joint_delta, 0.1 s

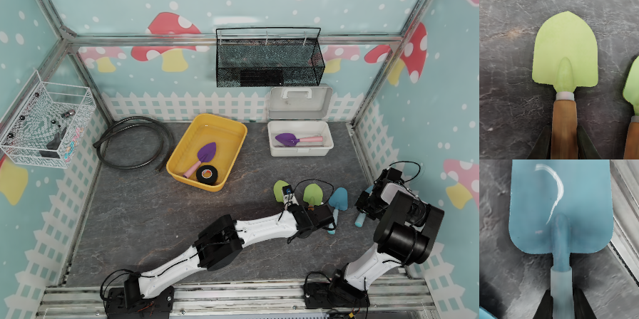R joints -31 100 55 -33 0 6, 281 -480 18, 17 -13 -98, -61 -79 0, 20. L joints -72 151 132 -54 -35 -79, 276 -193 27, 62 -2 -79, 18 -97 17, 22. Camera -118 27 940, 57 -4 -82, -2 -100 3

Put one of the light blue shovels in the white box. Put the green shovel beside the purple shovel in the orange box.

R500490510488499500480 L499496507493495496478
